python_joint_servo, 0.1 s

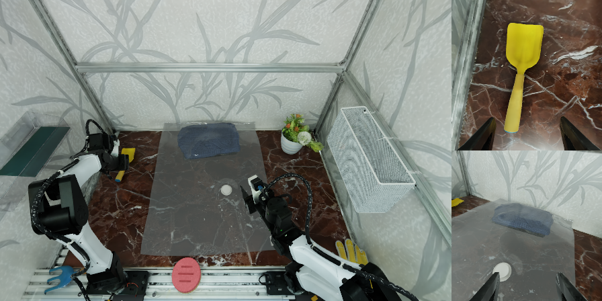R joints 30 55 12 34 6 -7, 291 -156 178, 90 40 -17, 42 -90 13, 60. L joints 14 105 73 -25 -1 6, 443 408 102, 51 12 -85, 14 -99 -6, 67. Camera -121 -71 885, 63 1 -77, 0 -100 0
right.servo_j([0.530, 0.960, 0.201, 0.602, 0.112, -0.124])
right.gripper.move(0.060)
left.servo_j([0.243, 1.825, 1.270, -0.445, -0.019, 0.101])
left.gripper.move(0.067)

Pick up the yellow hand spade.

right.servo_j([0.635, 0.886, 0.206, 0.605, 0.150, -0.179])
left.servo_j([0.275, 1.972, 1.527, -0.753, 0.022, 0.175])
left.gripper.move(0.061)
